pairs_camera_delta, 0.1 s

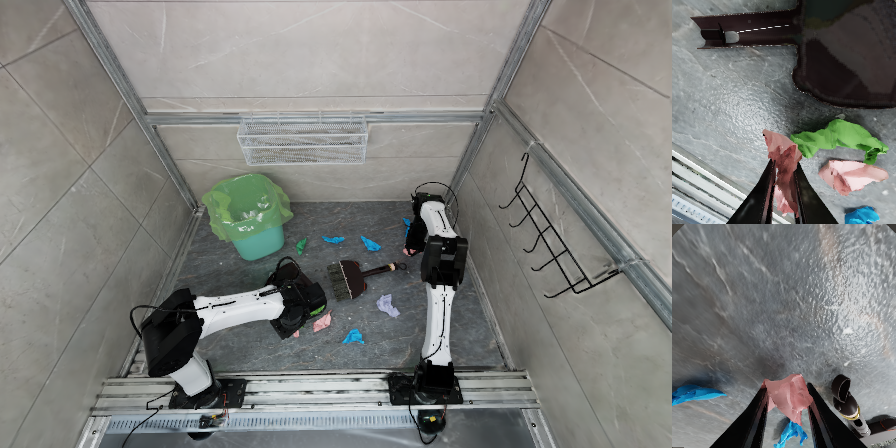R 297 100 1041, -1 69 73, -31 69 -66, 36. L -142 316 838, -15 53 83, 74 -49 45, 18. Camera 902, 0 -64 -77

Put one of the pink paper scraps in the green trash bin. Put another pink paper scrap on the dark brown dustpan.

R: position x=+4 y=-21 z=-24 rotation rx=+2.9 ry=+1.0 rz=-0.3 grip=-2 | L: position x=+1 y=-12 z=-12 rotation rx=+1.2 ry=+0.7 rz=+0.5 grip=-1
